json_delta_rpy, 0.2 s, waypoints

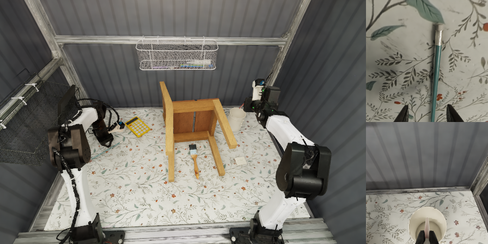R 533 -357 264, 92 1 -40, 0 -100 -3, 6. L 439 379 47, 2 6 -100, -76 -65 -6, 38. Camera -121 -5 805, 68 -3 -73, -2 -100 2

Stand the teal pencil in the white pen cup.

{"right": {"position": {"x": 11.5, "y": 1.8, "z": -41.1}, "rotation": {"roll": -1.2, "pitch": 1.9, "yaw": -0.5}, "grip": 0.00}, "left": {"position": {"x": -11.6, "y": 1.6, "z": -6.8}, "rotation": {"roll": -0.2, "pitch": 3.4, "yaw": -0.9}, "grip": 0.41}}
